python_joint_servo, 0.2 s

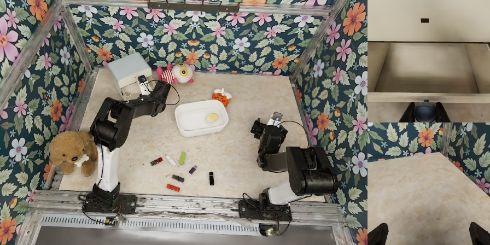R joints 3 83 14 52 21 8, 354 -353 98, 90 -32 -31, -34 -94 1, 92. L joints -23 116 73 -7 -45 -41, 493 228 87, 70 48 -53, 56 -83 -1, 24. Camera -197 30 944, 54 0 -84, 4 -100 2
right.servo_j([0.046, 1.455, 0.248, 0.903, 0.368, 0.132])
right.gripper.move(0.092)
left.servo_j([-0.395, 2.032, 1.282, -0.114, -0.788, -0.710])
left.gripper.move(0.024)

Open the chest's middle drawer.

left.servo_j([-0.423, 1.981, 1.234, -0.159, -0.796, -0.748])
left.gripper.move(0.012)
